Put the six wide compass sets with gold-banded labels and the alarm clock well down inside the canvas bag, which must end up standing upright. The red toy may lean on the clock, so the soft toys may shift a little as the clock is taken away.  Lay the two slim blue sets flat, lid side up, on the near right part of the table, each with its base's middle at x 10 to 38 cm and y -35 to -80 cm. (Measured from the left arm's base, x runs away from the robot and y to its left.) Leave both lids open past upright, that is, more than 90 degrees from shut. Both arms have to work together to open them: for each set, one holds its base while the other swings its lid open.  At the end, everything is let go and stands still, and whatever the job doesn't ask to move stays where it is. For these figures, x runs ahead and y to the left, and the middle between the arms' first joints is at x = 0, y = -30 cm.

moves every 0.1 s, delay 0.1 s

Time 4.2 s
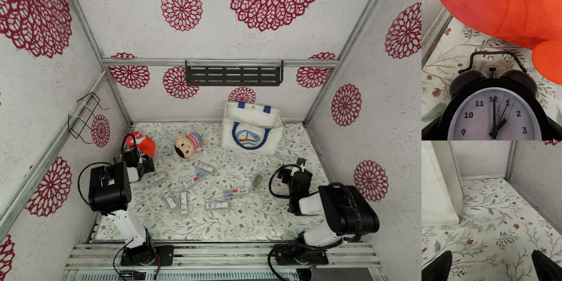C550 R605697374532528591595493469093 L409720389476574563595505530090

L500499501501500500460
L500499501501500500460
L500499501501500500460
hold
hold
R494497499500495497479 L503493490
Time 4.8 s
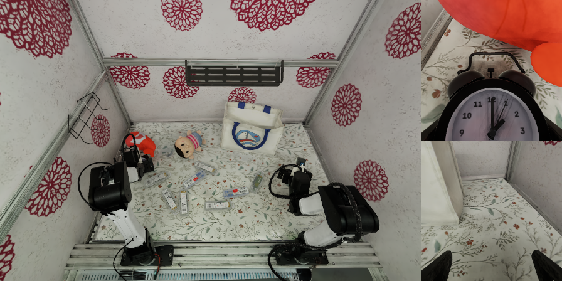C550 R605697374532528591595493469093 L409720389476574563595505530088

R487495497500491494479 L506487479
R479491495500485489489 L510480468
R472486493501481486500 L511474463
R468482494502478483500 L511469466
R467482493502477482500 L511469466
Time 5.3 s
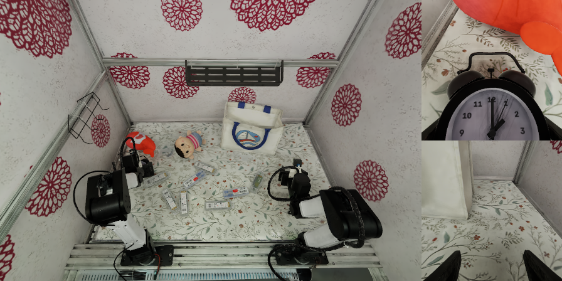C550 R599696372522526594597485481073 L412716380476574563595505530088

R467485493502477481500 L518475468500505499490
R466488492501477481500 L525480470498510498490
R465489491501476481500 L535484477498517498490
R465489490502476480500 L542487483498523497490
R466490489502476480500 L547490487498527497490
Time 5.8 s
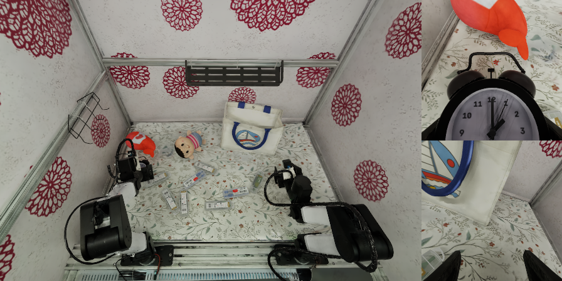C550 R588689370501520598594465507073 L417705371481571568597504522088

R465492489502477480500 L549491489499529496490
R466492489502477480500 L550490489500530496490
R465491489503477481500 L550487490501530496490
R466489490504477481500 L550484491502531495490
R465487491505476481500 L549482491502531495490
